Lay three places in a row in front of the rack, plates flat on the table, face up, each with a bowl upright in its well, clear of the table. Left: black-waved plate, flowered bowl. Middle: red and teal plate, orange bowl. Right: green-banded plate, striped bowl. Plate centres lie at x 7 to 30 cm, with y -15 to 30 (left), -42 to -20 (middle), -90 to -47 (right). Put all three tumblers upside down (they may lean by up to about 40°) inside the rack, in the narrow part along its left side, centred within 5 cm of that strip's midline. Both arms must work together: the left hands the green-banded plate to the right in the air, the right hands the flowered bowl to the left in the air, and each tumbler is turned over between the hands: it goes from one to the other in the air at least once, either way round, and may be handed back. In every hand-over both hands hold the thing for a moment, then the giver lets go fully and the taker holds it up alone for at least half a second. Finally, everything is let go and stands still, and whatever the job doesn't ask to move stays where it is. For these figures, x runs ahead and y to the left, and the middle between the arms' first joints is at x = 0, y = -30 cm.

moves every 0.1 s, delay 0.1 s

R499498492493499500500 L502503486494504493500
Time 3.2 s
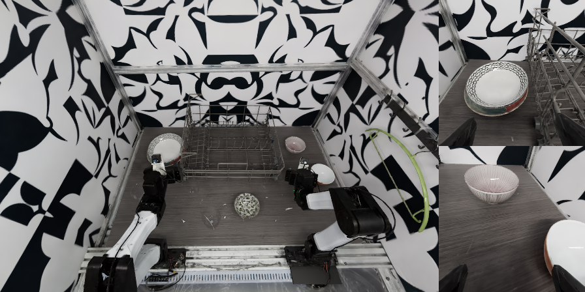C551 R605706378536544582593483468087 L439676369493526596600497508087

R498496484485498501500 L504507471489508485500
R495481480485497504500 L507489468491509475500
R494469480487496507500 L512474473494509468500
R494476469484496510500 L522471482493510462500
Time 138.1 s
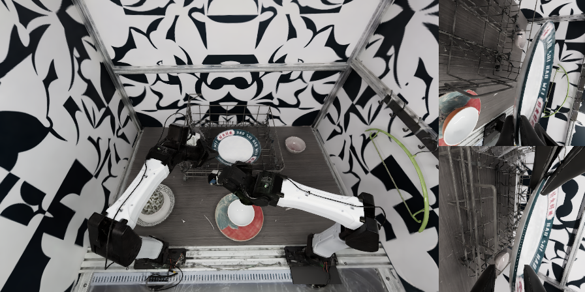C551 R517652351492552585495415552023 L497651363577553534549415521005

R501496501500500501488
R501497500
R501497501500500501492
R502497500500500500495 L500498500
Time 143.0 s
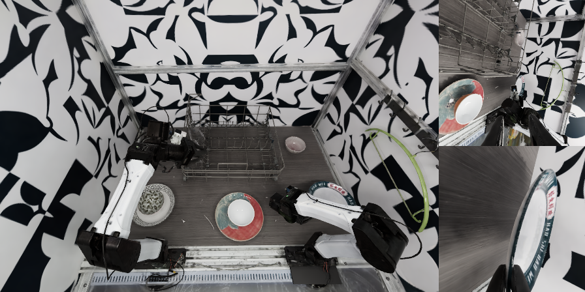C551 R604700326578554530550416522004 L485642357578554534549416521025

R512523479497517492497 L500498500
R514517481495511492497
R515515481492507491497 L501498499
R514512484493504492497 L501498499
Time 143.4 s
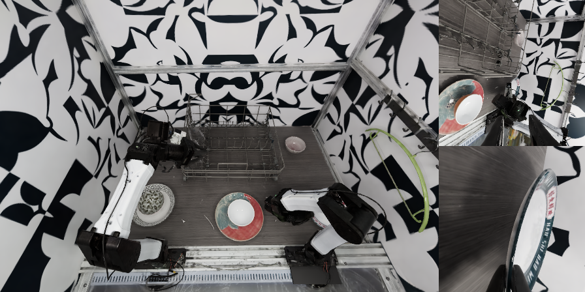C551 R604710324582554519553416511004 L485642357578553534549415521025

R511511487494502493497
R507511493497502496497
R505511496499501497497
R507506493496501496497
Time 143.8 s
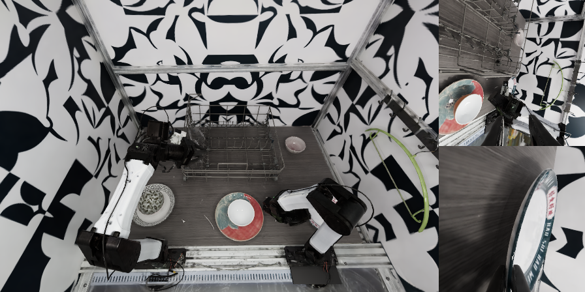C551 R603716325581555520555417507004 L485642357578553534549415521025

R507503492496501496497
R507502491496502497497
R507502491496502497497
R507502491496502497497
R507502491496502497497
R507502491496502497497
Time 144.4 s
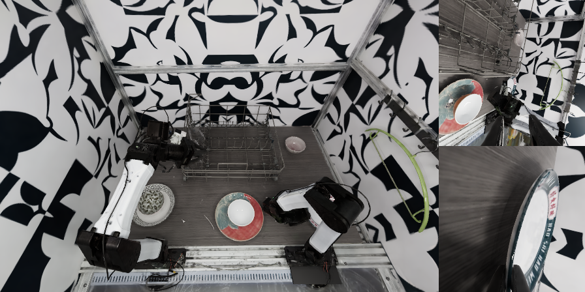C551 R603717325582554520554416507004 L485642357578553534549415521025

R506501491496502498497
R505501492496502498497
R504501491496502499497
R504501492496502499497
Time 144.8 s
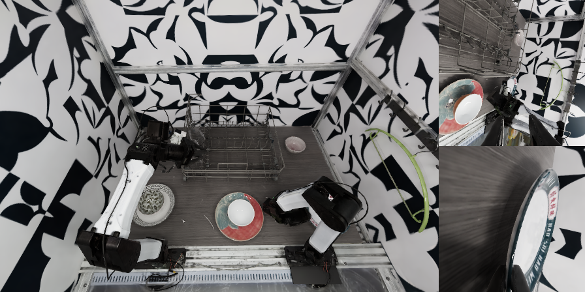C551 R604717325582553521552415507004 L485642357578553534549415521025

R503501492496502499497
R503501492496502500497
R502501492496502500497
R502499493496501499514
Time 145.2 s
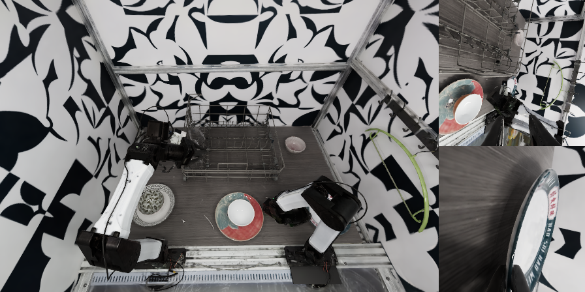C551 R604717325583552521552415507004 L485642357578553534549415521025

R502497494496501499506
R502494496497500498510
R501491501498498497500
R503488495498501496507
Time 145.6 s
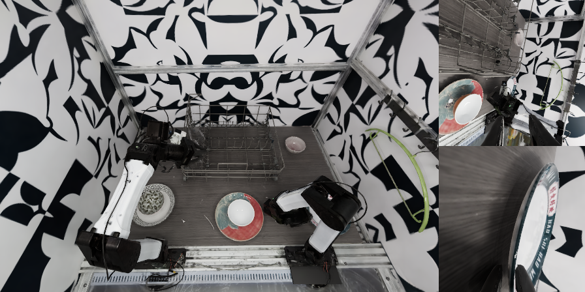C551 R605717324583553519552415507014 L485642357578553534549415521025

R506484488496504495500
R494477488496503495500
R482472491497500496500
R472466498500499499500
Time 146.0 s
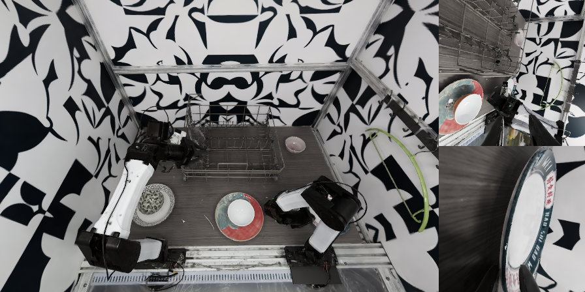C551 R604715321584552515551414506018 L485642357578553534549415521025

R472463499502501501500
R486458499506510507500
R497454500510517512500
R505454504513521517500
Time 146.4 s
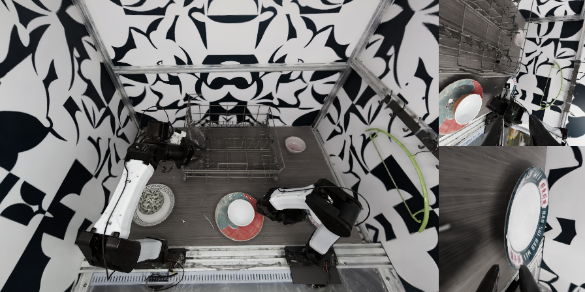C551 R595708323580557515558419499018 L485642357578553534549415521025

R507456508513521519500
R507462516512521521500
R506466523511520522500
R507470535511521524507
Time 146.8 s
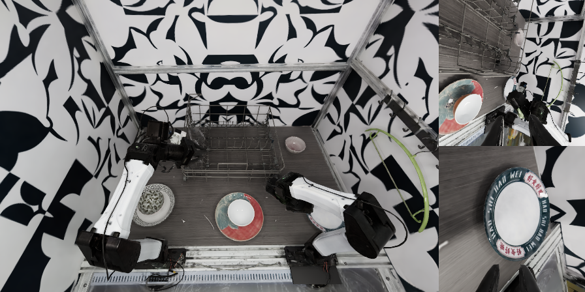C551 R597697327567574506571438466018 L485642357578553534549415521025

R507473543511520525507
R507478555514521526509
R506483565515521526506
R505492574515521525508
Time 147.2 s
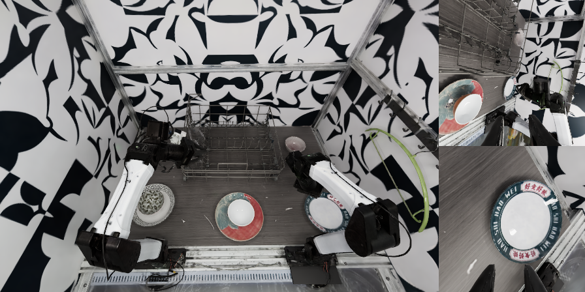C551 R602689340547588499568463436029 L485642357578553534549415521025

R505496579516522525505
R505500583518522524500
R505502584519523523500
R504504585520524521500
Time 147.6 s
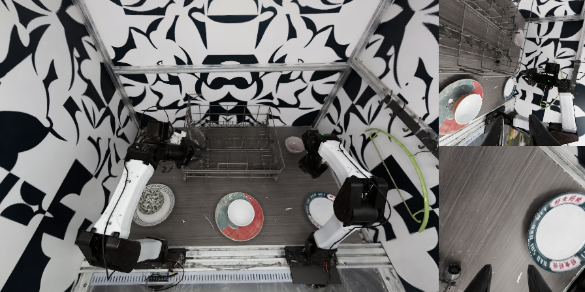C551 R607690363525597501553487416035 L485642357578553534549415521025

R504506586519525520500
R504508583518523519500
R505510580517521518500
R503508565515515514500
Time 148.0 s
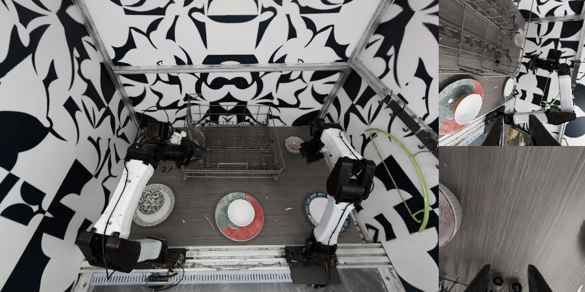C551 R610696388507599511529509405035 L485642357578553534549415521025

R502504553512511511500
R499497534509505507500
R498491522508502503500
R498490512506500501500
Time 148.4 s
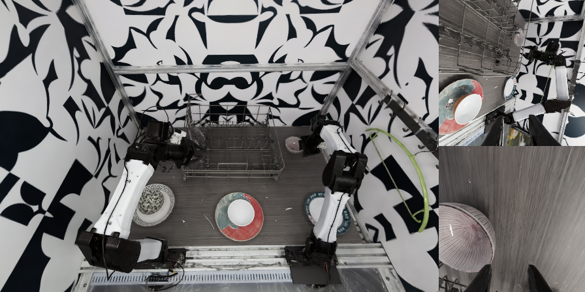C551 R611701401497598519515519403035 L485642357578553534548415521025

R499490510505499500500
R499490509504498499500
R500490508504498498500
R500491508504498498500
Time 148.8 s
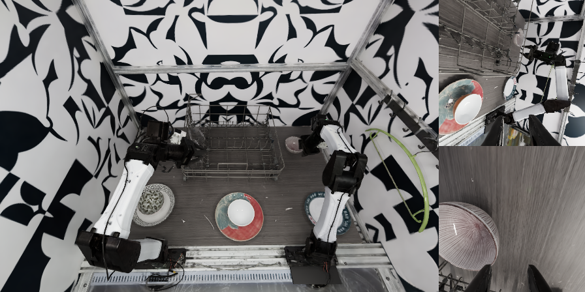C551 R611701402496598520513520403035 L485642357578553534548415521025

R500494505503499499500
R500495504
R500495503
R500496502
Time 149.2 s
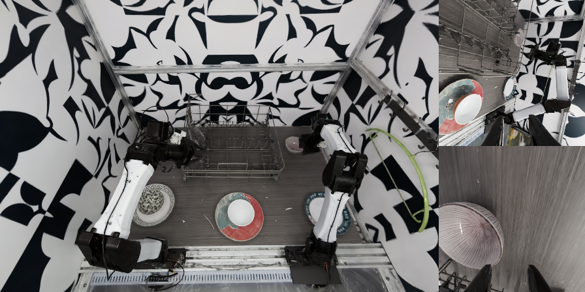C551 R611700403496598522513522403035 L485642357578553534548415521025

R500498500
hold
hold
R500508508
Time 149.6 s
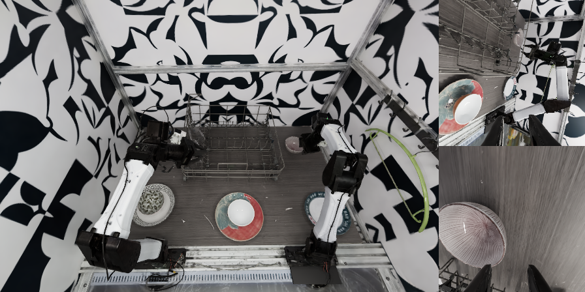C551 R611699404497597523514523404035 L485642357578553534548415521025

R500517517502500500500
R500524519
R499533515
R497536507497500501500
R495536502496500502500
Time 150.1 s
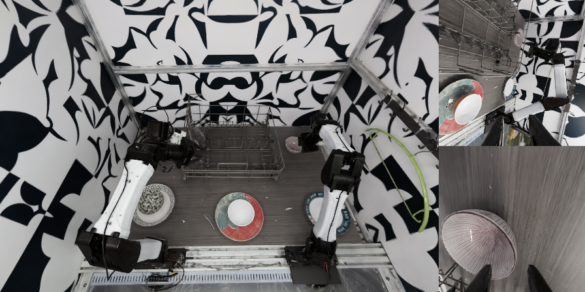C551 R612703409497597526514526405035 L485642357578553534548415521025

R495530498495500502500
R494525497495500502500
R495519497496500502495
R494516497497500502495
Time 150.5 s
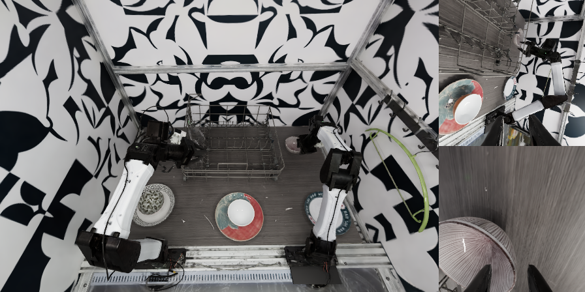C551 R612707410497597525514525404034 L485642357578553534548415521025

R494515497497500501485
R494516496496500502488
R495514496497500502485
R497511497497500501491
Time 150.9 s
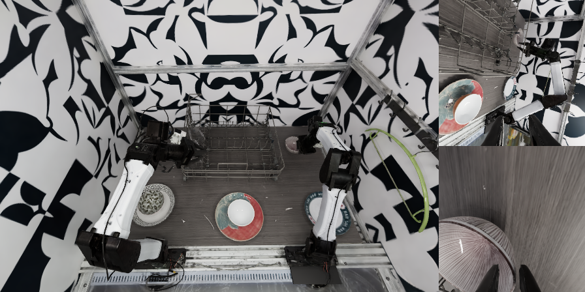C551 R611709409497597524515524404017 L485642357578553534548415521025

R499506498498501501493
hold
R500499501500500500492
R500498501500500500495
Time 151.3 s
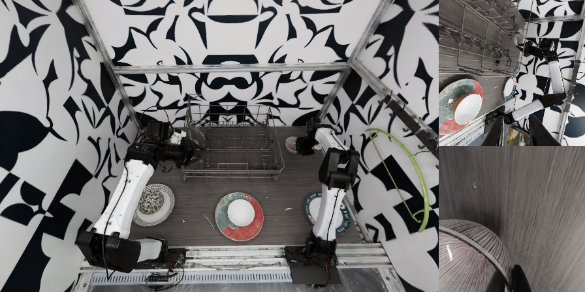C551 R611712409496597522514523404005 L485642357578553534548415521025

R499500495498500500500
R499501489495500500500
R499487490496500500500
R499474490496500499497
R499462498500500498497
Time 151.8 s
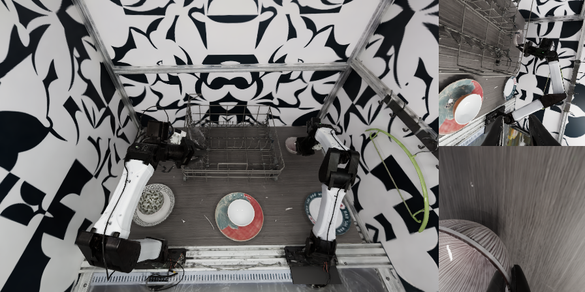C551 R610711407495598520514520403005 L485642357578553534548415521025

R501454508505500497497
R502463510506500497497
R503475505504500498497
R503486501
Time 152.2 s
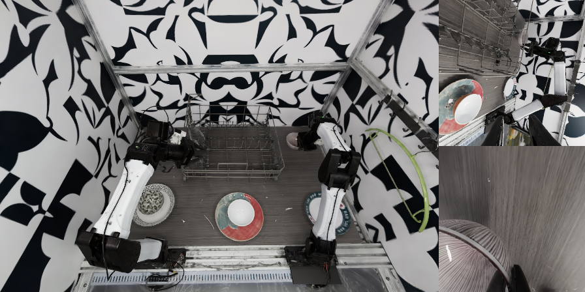C551 R610702409496598522515522404005 L485642357578553534548415521025

R503490500
R504489502503500498497
R504489505504500498497
R504489505504500498497
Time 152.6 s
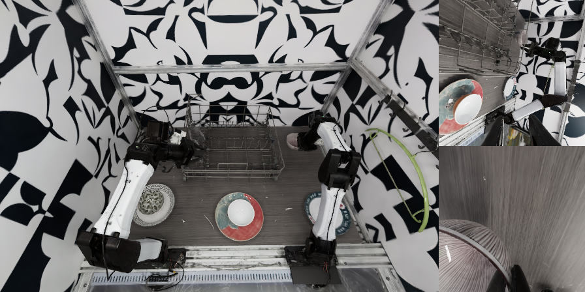C551 R610702408496598519514520403005 L485642357578553534548415521025

R503489505504500498497
R503490504504501499497
R502491503503500499497
R501492503
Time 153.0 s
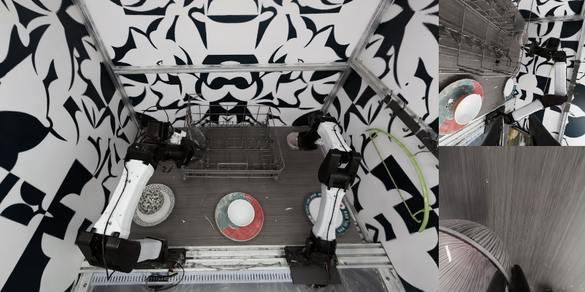C551 R610701408497598520515521403005 L485642357578553534548415521025

R501492502
R501493502
R501493501
R500494501
R500494501
R500496500
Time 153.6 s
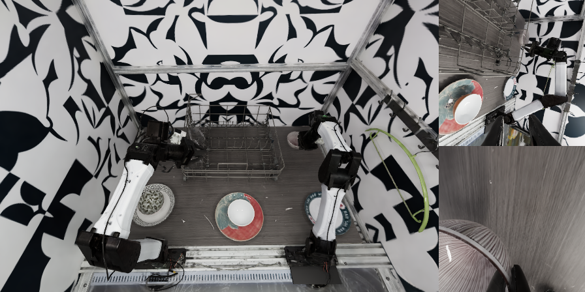C551 R610700409497598522515522404005 L485642357578553534548415521025

hold
hold
R500502499
R500502499
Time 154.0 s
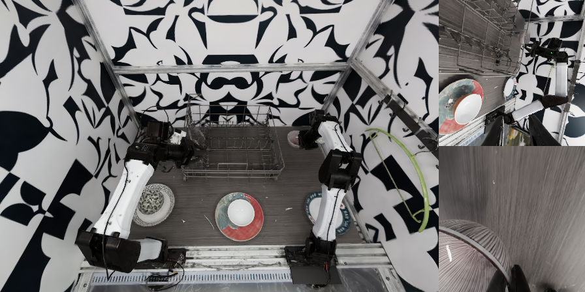C551 R610699409497597523515523404005 L485642357578553534548415521025

R500502499
R500502499
R499502499
R499502499
R502496487500505500497
R505489474500509500497
R506481455499513500497
R508472446499516500497
R512471437499518500497
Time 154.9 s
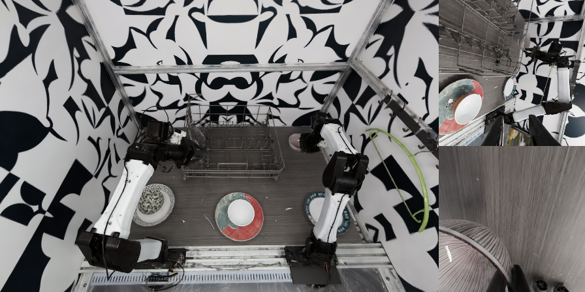C551 R610695399498598521510522403005 L485642357578553534548415521025

R513475432499519500497
R512484428498520500497
R510489428498520500497
R509497427497519501497
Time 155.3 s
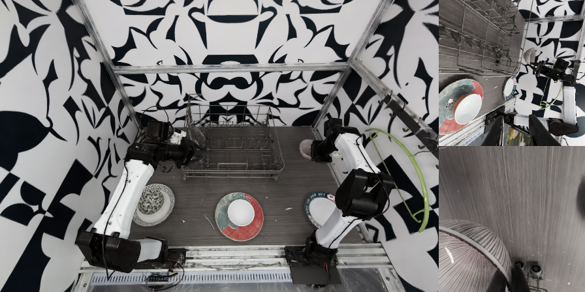C551 R613684377503597524493524403005 L485642357578553534548415521025

R508504426497519501497
R508514423496518501497
R507520422495517501497
R507526423495515501497
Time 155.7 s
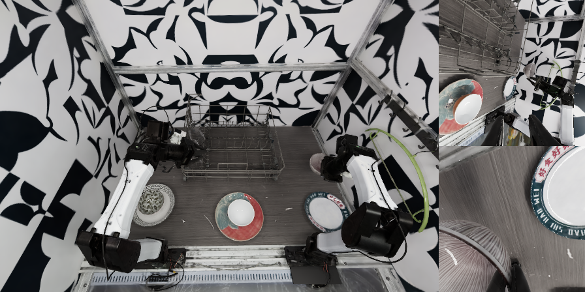C551 R615683352507597525476526406005 L485642357578553534548415521025

R507530425495514501497
R506533428495514502497
R505534431495514503497
R503529445495512503497
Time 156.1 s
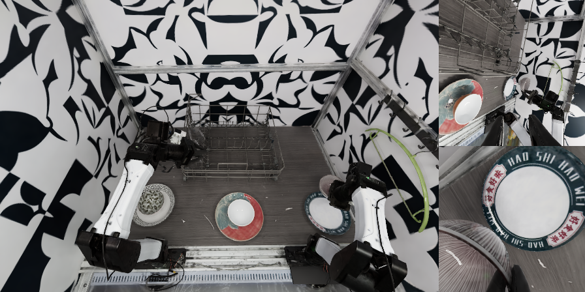C551 R618690328512596524460527412005 L485642357578553534548415521025

R501524458496510504497
R498517477496504505497
R496513489496501505497
R494510496496499505497
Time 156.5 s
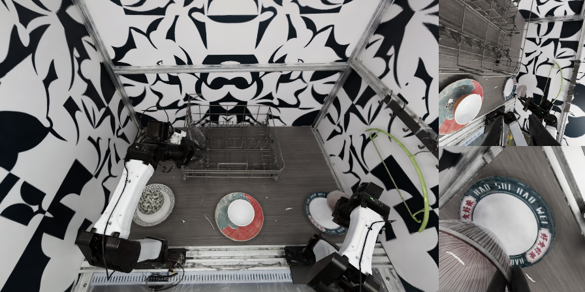C551 R620694315517596521449527418005 L485642357578553534548415521025

R494510497497499505497
R494509497497499505497
R494509498497499505497
R495507498497499505497
